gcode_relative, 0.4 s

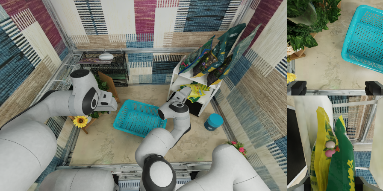R 513 -269 207, 61 -78 -14, 9 -12 99, 45. L 333 294 310, 0 1 -100, -2 -100 -1, 78. Camera -32 55 889, 63 -1 -77, -3 -100 -2

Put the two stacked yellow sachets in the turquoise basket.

T1 G91 G1 X-20.0 Y29.6 Z13.2 A4.2 B3.3 C-1.2 S39.0
T2 G91 G1 X-16.5 Y13.9 Z55.5
